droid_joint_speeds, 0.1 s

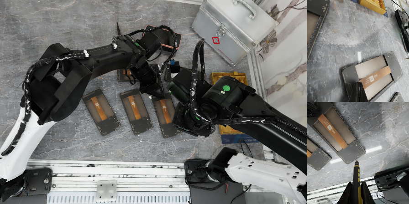R joints 42 68 52 -72 0 65, 129 -184 115, 0 0 -100, -39 -92 0, 14. L joints -45 141 109 -44 50 34, 268 -143 21, -44 -62 -65, -87 12 48, 0. Camera -8 10 707, 34 -17 -93, -6 -99 15

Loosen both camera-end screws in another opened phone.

[0.02, 0.00, -0.03, 0.03, 0.00, 2.04, 1.00, 0.00, 0.00, 0.00, 0.00, 0.00, 0.00, 1.00]
